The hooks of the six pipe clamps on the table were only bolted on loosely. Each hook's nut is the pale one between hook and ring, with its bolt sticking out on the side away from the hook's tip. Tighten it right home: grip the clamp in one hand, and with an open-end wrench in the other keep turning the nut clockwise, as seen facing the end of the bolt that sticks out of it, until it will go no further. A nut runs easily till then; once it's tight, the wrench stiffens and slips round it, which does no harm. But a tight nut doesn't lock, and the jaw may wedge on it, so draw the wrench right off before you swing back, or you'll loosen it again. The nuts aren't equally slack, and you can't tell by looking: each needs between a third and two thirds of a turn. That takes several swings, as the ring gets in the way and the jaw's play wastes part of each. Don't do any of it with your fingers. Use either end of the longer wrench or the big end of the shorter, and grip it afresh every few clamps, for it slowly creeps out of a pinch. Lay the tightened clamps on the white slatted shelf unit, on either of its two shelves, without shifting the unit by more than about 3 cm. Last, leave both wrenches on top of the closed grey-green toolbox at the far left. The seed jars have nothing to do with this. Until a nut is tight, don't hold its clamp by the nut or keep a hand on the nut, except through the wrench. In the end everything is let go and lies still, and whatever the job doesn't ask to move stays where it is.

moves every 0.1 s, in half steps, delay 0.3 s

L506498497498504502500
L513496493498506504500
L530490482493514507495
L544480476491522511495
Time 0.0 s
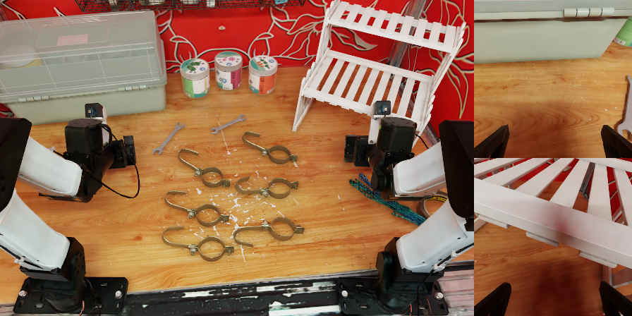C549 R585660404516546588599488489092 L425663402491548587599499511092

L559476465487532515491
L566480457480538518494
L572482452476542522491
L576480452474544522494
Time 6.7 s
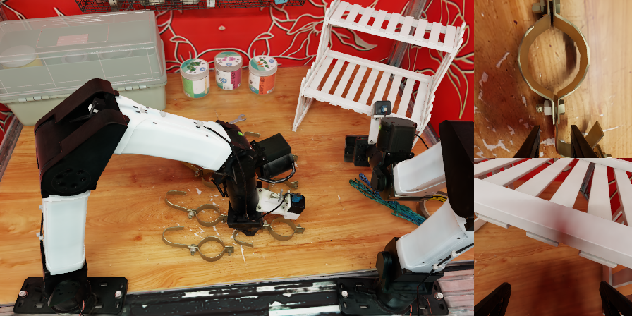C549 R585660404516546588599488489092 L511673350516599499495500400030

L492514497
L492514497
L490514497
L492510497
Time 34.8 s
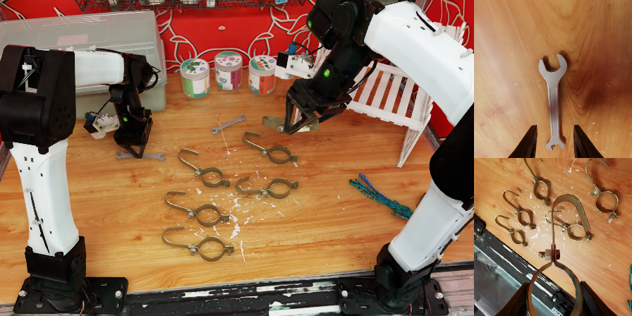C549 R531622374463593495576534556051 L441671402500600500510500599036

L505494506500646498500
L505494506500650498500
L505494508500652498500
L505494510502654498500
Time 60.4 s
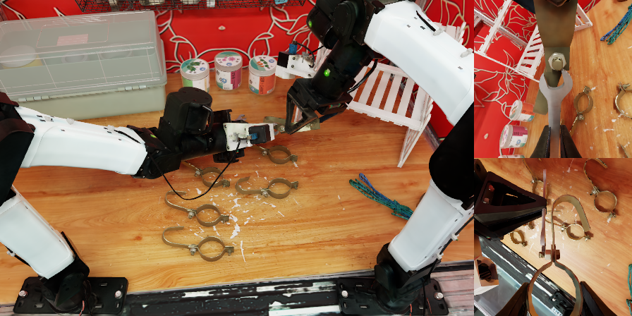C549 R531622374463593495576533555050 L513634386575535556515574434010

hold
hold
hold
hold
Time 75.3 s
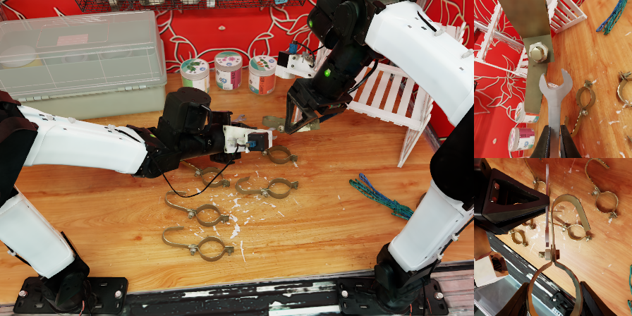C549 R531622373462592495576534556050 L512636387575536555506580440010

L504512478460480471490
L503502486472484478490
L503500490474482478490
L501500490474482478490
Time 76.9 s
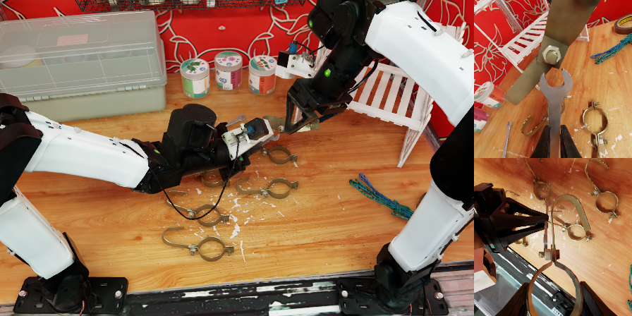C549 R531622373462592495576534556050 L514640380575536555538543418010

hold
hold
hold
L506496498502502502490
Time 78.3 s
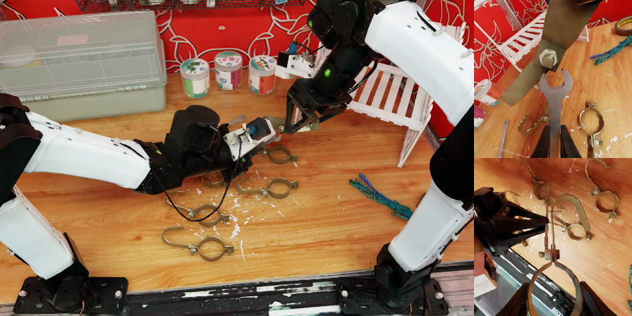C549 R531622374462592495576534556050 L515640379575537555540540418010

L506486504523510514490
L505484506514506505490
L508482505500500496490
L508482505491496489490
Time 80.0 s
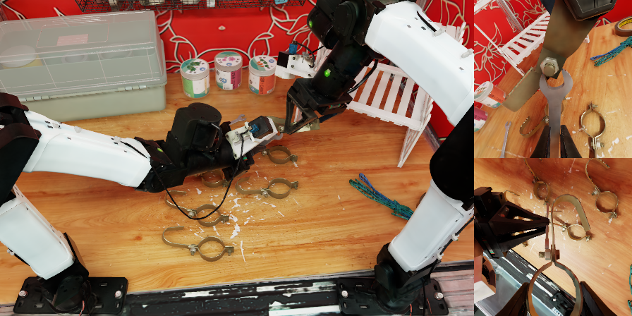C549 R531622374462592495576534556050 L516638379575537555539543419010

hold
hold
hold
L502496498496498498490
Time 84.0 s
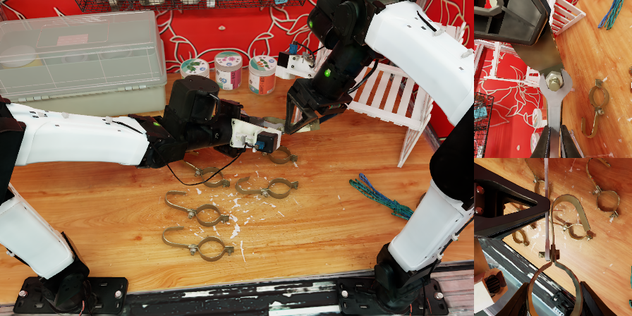C549 R531622373462592495576535555050 L515629386574536556492588454010

R502500504 L508478505543520534490
R502500504 L508478503543522534491
R502500504 L510478501543522534491
R502500504 L510480499543522534491
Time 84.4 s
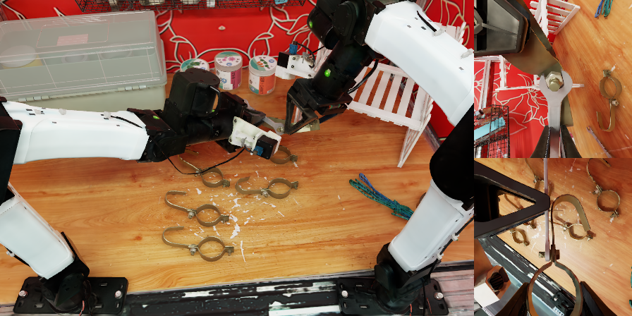C549 R531622373462592494576535555050 L515626388574536556477593471010

R504502504 L512480497543522534491
R504502502 L512482495543522536491
R504504502 L512488495538518531491
R504504500 L510492495530514525491
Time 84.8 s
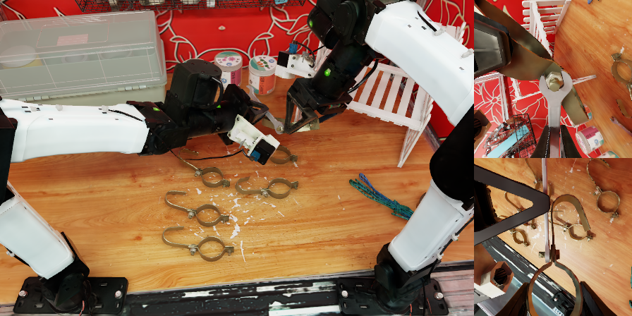C549 R530622373461592495576535555050 L516622389575536556461592494010

R504502500 L502502500513506513490
R504502500 L498508506498500502490
R504504500 L491512511490496497491
R502502500 L489512515488496497491
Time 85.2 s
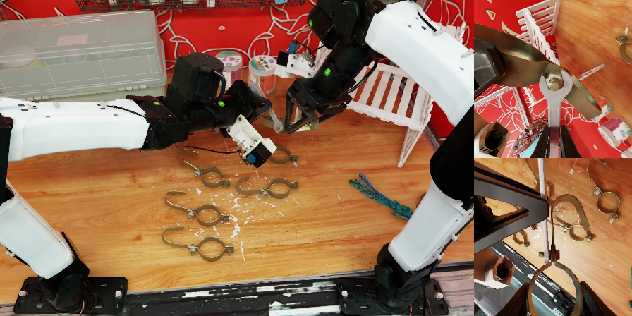C549 R530621373461592495576535555050 L518619388575535556450586514010

L487510517488496497491
R502502498 L484508521492496497490
R502502494 L484506525494494500490
R501500490 L482504527496492500490
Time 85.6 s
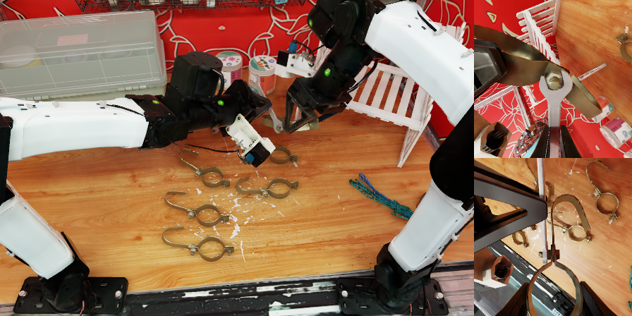C549 R530622374462592496576534556050 L517619389576535555451586514010

R501500488 L484504525496492500490
R501500488 L486502521496492500490
R501500490 L484506519492488497490
R501500490 L483510517487486493490
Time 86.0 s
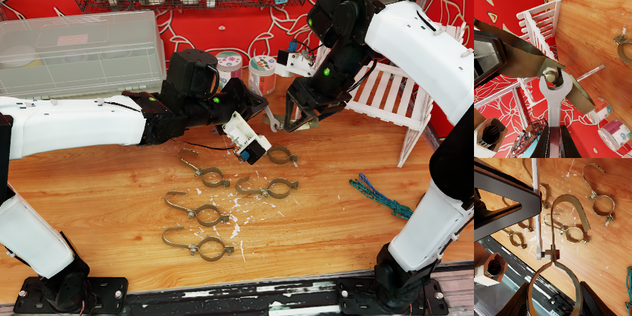C549 R531622375462593497576533556050 L516620390577536553452587512010

R501500492 L479518516477480486491
R498500494 L477526514469476481491
R498500496 L477536510462474475491
L477540508458472470491
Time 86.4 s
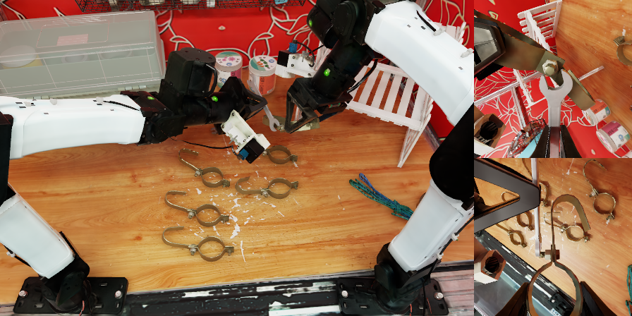C549 R531622374463593496576533556050 L515620390577536552453588509010

L479536508456470468491
L481534507455468466490
L486528505455468464490
L486528503455468462491
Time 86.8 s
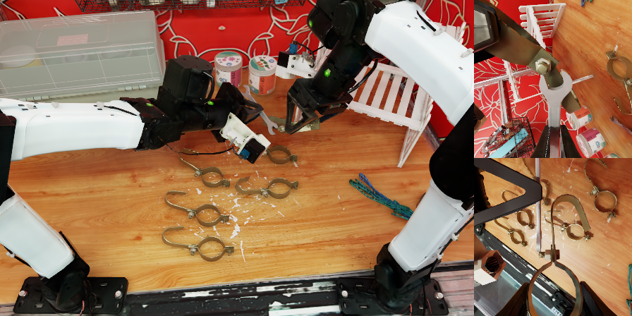C549 R531622374463593495576533556050 L514625389577538552462592490010

L490526499457468464490
L490524499457468464490
L492514503470472473490
L494512503472474476490
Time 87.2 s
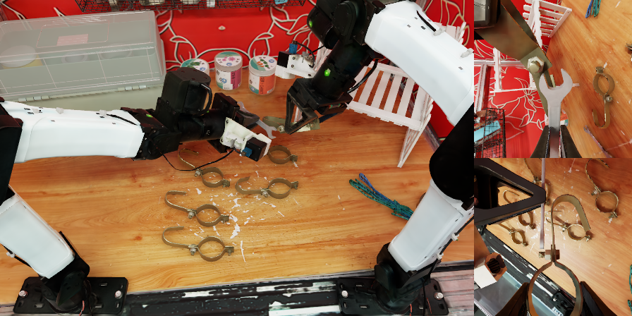C549 R531622374462592495576534555050 L512629388577538552475592468010

L492512505476474478490
L492516503474474478490
L489514507481478482490
L493512507481478482490
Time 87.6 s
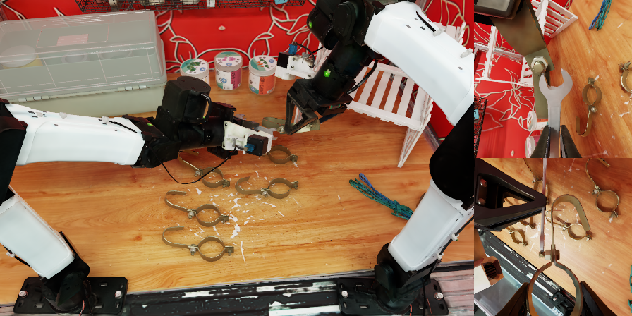C549 R531622373462593495576534555050 L513632386577538551492586449010

L495512508479476482490
L496514506481478484490
L497512508485480487490
L497510510491484489490
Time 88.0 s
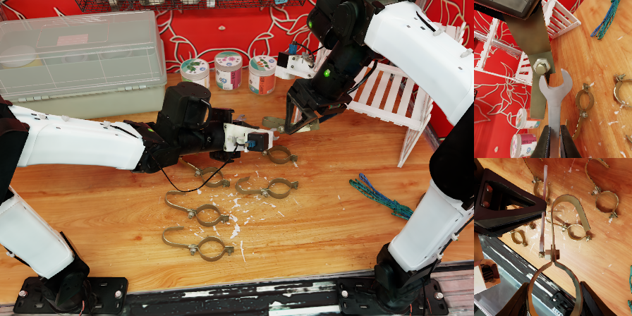C549 R531622374462592495576534555050 L513634385577537551502580440010

L497508512495486494490
L495508514498488496490
L495506514500488496490
L495508514500488498490
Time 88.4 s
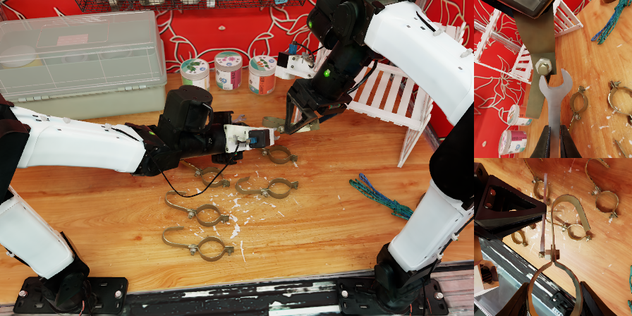C549 R531622374462592495576534555050 L513635384577538552508575434010

L495510514500490498490
L493514511500490500490
L493516509498492502490
L495516508498494504490
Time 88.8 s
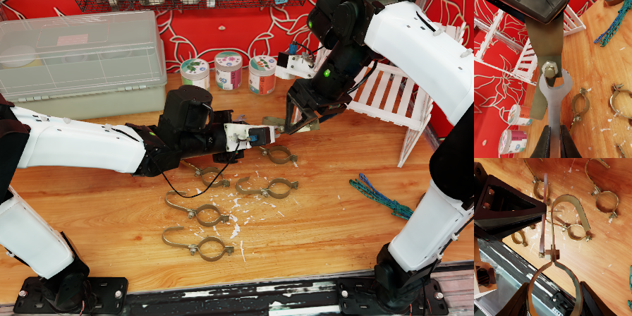C549 R531622374462592495576534555050 L513634384577536553511574434010

L498512504
L498510502
L498510502
L498508500
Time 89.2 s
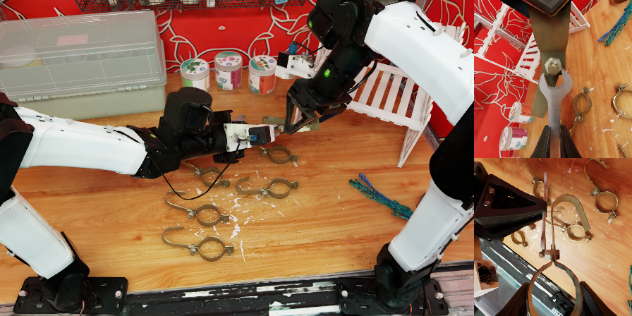C549 R531622374462592495576534555050 L513634385576535555513574434010

L498508500
L498506500
L498502498
L500498496
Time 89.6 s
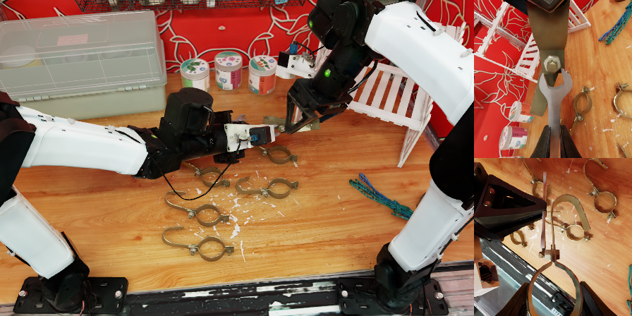C549 R531622374462593496576534555050 L513635386575536556514574435010

L502494496
L502494496
L502494496
L502492498
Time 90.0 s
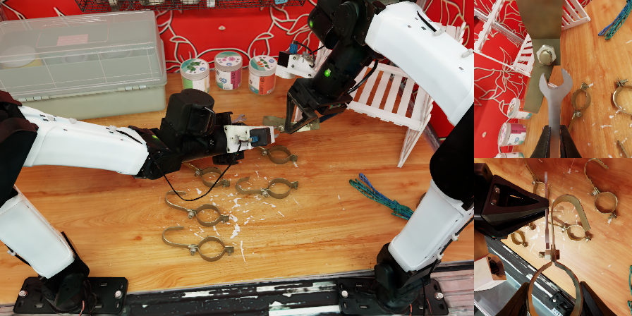C549 R531622374462592496576534555050 L512636386573537557513574434010

L502494498
L500494498
L496496498
L498492498
L502490496
L504488496
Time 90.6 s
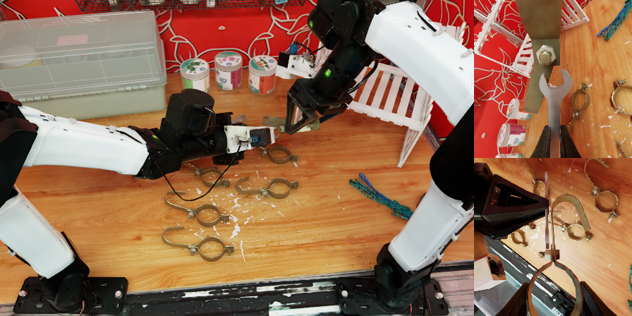C549 R531622374462592495576534555050 L513636386574538556513574434010

L506486498
L508482499
L508478501504500498491
L508476503
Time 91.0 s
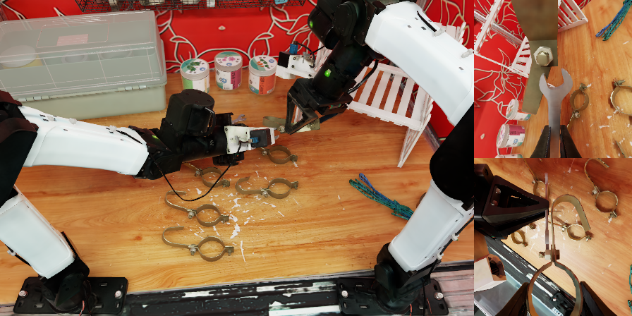C549 R531622374462592495576534555050 L513637385574538555512574433010

L507472507506498497490
L507470507500496494490
L505470508497494490490
L505470508493492487490
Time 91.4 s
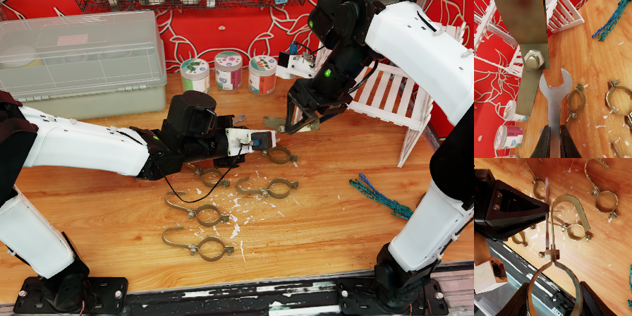C549 R531622374462592495576534555050 L513637384574539554511573433010

L503474508489490485491
L503474508499494492491
L503472508510500499491
L503472508520504506490
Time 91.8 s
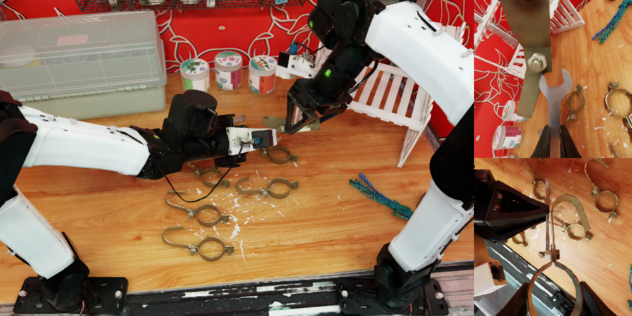C549 R531622374462592495576534555050 L514637384574539554512571431010

L503474508525506510490
L503472508514502501490
L503470508503496492490
L505470508493492485490
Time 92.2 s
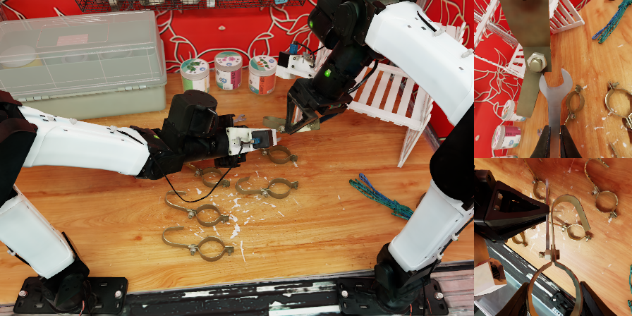C549 R531622374462592495576534555050 L514637384574539554511573432010

L503472508487488483491
L505470508497492488491
L507468507506498497491
L507468507510500499490
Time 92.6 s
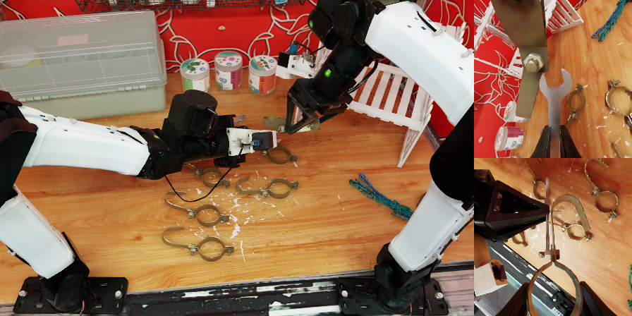C549 R531622374462592495576534555050 L514637384574539554510573432010

L505470506508498499490
L503472508508498497490
L503472508506496497490
L503472508506496497490
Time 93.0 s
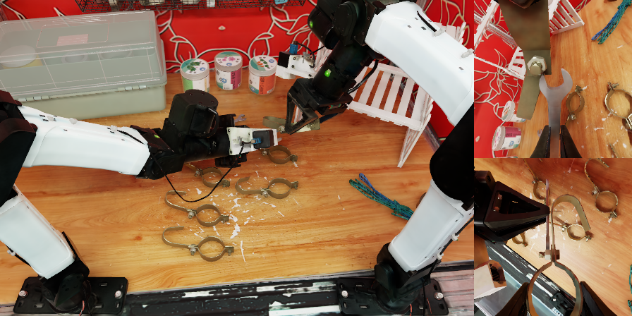C549 R531622374462592495576534555050 L514637384575539554511572432010

L503472508506496495490
L503474508506498495490
L503474508504498494490
L503474506504498494490
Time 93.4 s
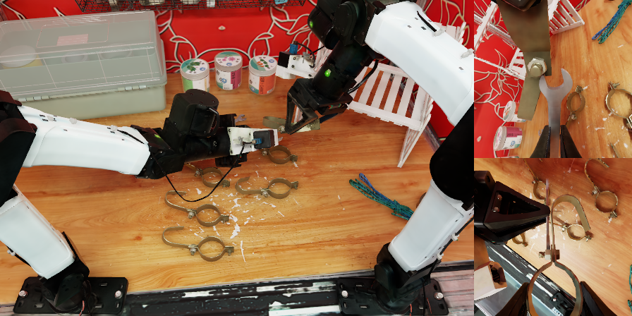C549 R531622374462592495576534555050 L514637384574539554511572432010

L503476506504498494490
L503476506505500492490
L506478504505500492490
L506480504505500492490
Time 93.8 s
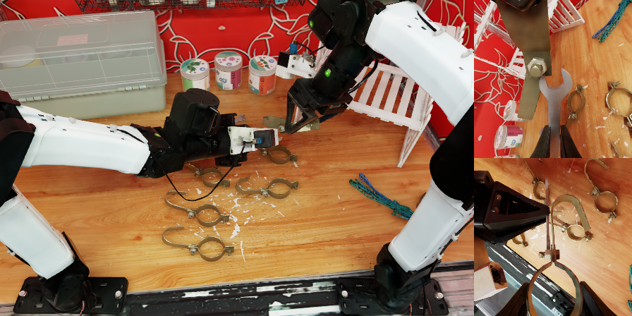C549 R531622374462592496576534555050 L514636384573540555511573432010

L506480502505500492490
L506480504504500494490
L506480504504500494490
L506480504504500494490
L504482502504500494490
L504484502502500494490
L504484502502500494490
L504484502502500494490
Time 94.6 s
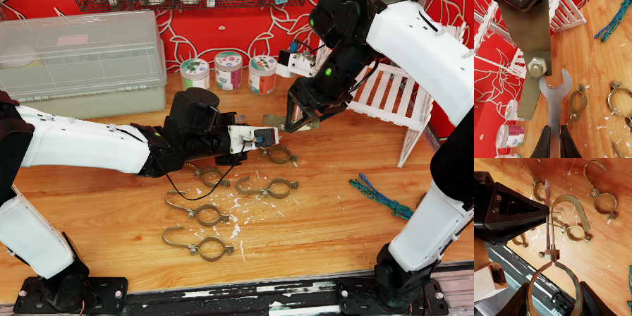C549 R531621374462592496576534556050 L514636384573540555511573432010

L504484502502500494490
L504484502502500494490
L504484502502500494490
L504484502502500494490
L504484502502500494490
L504486502502500494490
L504486502
L504486502
L504486502
L506484500
L508484499504502496490
L510482499508504499490
L512478497512506503490
L512474501523510510490
L512468503533516517490
L512468503535516519490
L512468503531518517490
L510472501523514512490
L510474499516512505490
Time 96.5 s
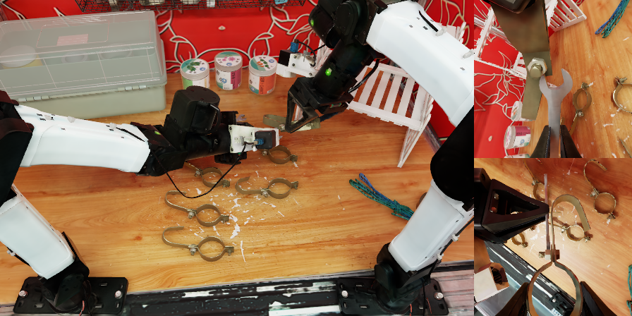C549 R531622374462592496576534555050 L514635385573540556506578438010

L510478495510508501490
R496502500 L512480495506508498490
R496502500 L511480493506508498490
R496502502 L511480493506508498490
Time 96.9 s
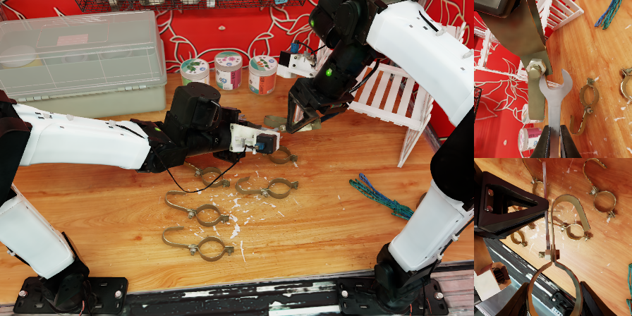C549 R531622374463593496576533555050 L514633386572539557498584445010

R496500502 L511482493504506496490
R496500502 L511482493502506496490
R496500502 L511482493502506496490
R496502502 L510484495502504494490
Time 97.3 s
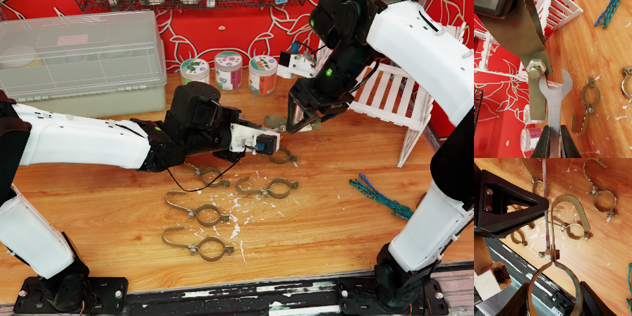C549 R531622374463593496576533555050 L514633386572540557496584447010

R496502502 L510484495502504494490
R496502502 L510484495502504494490
R496502502 L510484495502504494490
R496502504 L508484495502504494490
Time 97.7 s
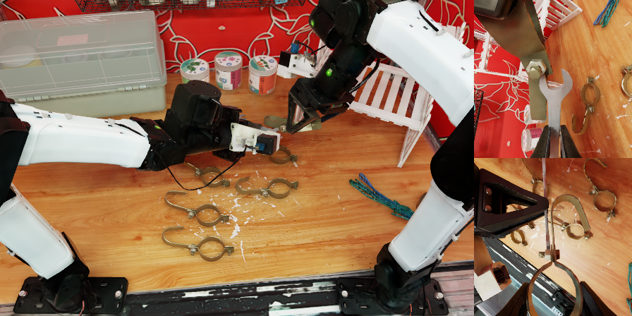C549 R532622374463593496576533555050 L514633386572540557495585447010

R494502503 L508484497502502494491
R494502505 L508484499503502492491
R493502507 L508484501503502492491
R493502507 L506486500503502492491
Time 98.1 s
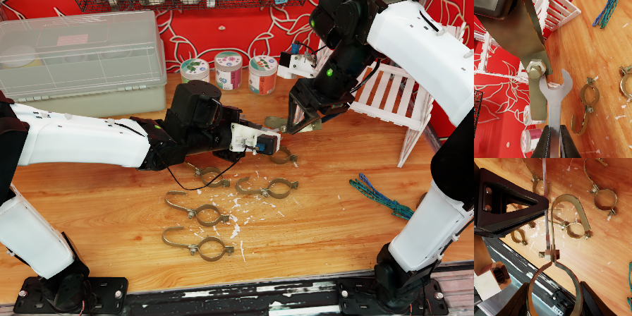C549 R532621373463593495577534555050 L514633386572541556494584446010

R493502509 L506484502503500492491
R493502509 L506484502505500492491
R493502509 L506484504505500492491
R493502511 L506484504504500494491
